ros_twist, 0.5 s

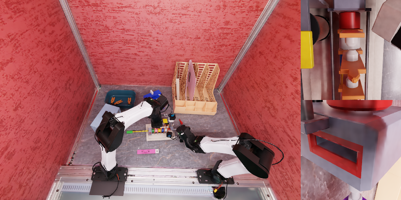R 280 -140 53, 78 2 -63, 62 6 78, 18. L 266 25 122, 2 -25 -97, -100 -9 0, 15. Camera -135 86 872, 63 0 -77, 2 -100 2

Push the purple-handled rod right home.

right_twist: {linear: {x: -0.010, y: -0.016, z: 0.004}, angular: {x: 0.01, y: -0.27, z: 0.01}}
right_gripper: {position: 0.015}
left_twist: {linear: {x: -0.001, y: 0.001, z: 0.006}, angular: {x: 0.00, y: -0.01, z: 0.00}}
left_gripper: {position: 0.036}
